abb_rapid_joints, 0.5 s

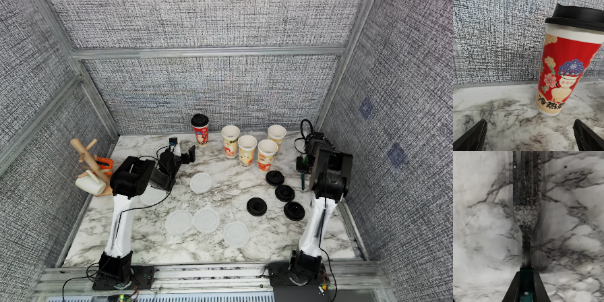R joints -18 126 90 -41 -3 -5, 441 -436 17, 23 -3 -97, -21 -98 -2, 12. L joints -15 139 68 66 0 -8, 575 147 72, 96 -27 -9, -25 -96 14, 92. Camera -170 -67 874, 66 0 -75, -2 -100 -2
T_ROB_R: MoveAbsJ [-18.2,125.6,89.7,-40.6,-2.7,-5.3], vmax, fine, tool0;
T_ROB_R: g_MoveTo 11.7;
T_ROB_L: MoveAbsJ [-14.8,139.2,68.2,66.2,0.0,-8.0], vmax, fine, tool0;
T_ROB_L: g_MoveTo 92.2;

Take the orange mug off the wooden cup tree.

T_ROB_R: MoveAbsJ [-22.0,106.8,76.3,-23.2,-12.9,-10.7], vmax, fine, tool0;
T_ROB_R: g_MoveTo 5.4;
T_ROB_L: MoveAbsJ [-17.3,130.5,57.6,67.6,-26.5,-13.7], vmax, fine, tool0;
T_ROB_L: g_MoveTo 92.8;
